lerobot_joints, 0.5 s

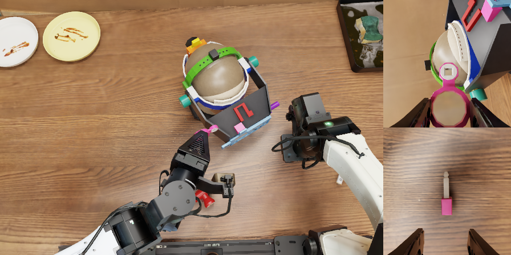R joints 9 81 47 -51 1 9, 244 -218 63, 13 0 -99, 1 -100 0, 37. L joints -61 52 28 7 -37 84, 233 26 235, 89 -40 -24, -19 16 -97, 33. Camera 36 34 888, 33 1 -94, -3 -100 -3
{"right_j1.pos": 8.6, "right_j2.pos": 80.7, "right_j3.pos": 47.2, "right_j4.pos": -50.7, "right_j5.pos": 0.6, "right_j6.pos": 8.8, "right_grip.pos": 40, "left_j1.pos": -61.4, "left_j2.pos": 52.5, "left_j3.pos": 28.4, "left_j4.pos": 6.8, "left_j5.pos": -37.1, "left_j6.pos": 83.6, "left_grip.pos": 36}

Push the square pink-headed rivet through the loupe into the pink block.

{"right_j1.pos": 8.6, "right_j2.pos": 80.7, "right_j3.pos": 47.2, "right_j4.pos": -50.7, "right_j5.pos": 0.6, "right_j6.pos": 8.8, "right_grip.pos": 38, "left_j1.pos": -61.9, "left_j2.pos": 54.6, "left_j3.pos": 29.6, "left_j4.pos": 8.3, "left_j5.pos": -38.0, "left_j6.pos": 88.2, "left_grip.pos": 0}
